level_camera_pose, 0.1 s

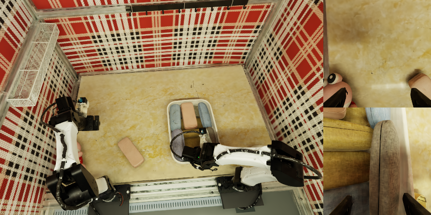R 212 897 293, 28 79 55, 94 -35 3, 69. L -365 805 387, 0 92 40, 100 -1 2, 89. Camera 977, -2 86 51, 100 2 0
R553724323528579555594465503069 L409701347500592540600499502089

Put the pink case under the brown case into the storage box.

R554725323529579554593464501076 L409701347500591541600499502089
